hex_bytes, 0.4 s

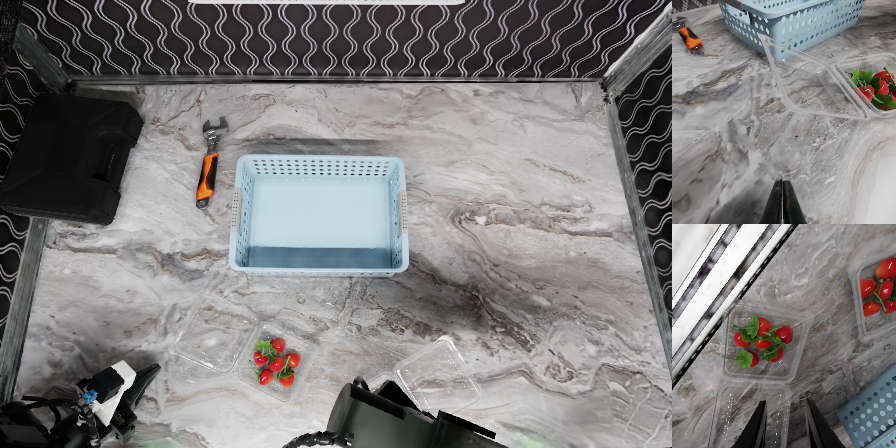R 75 642 -62, -15 98 9, -67 -17 72, 28. L -279 726 -4, 58 47 66, 75 1 -66, 0. Camera 772, 2 95 32, 100 -2 0

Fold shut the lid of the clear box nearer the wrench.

8439B68CD6F184D671B65800800800800800800FFF
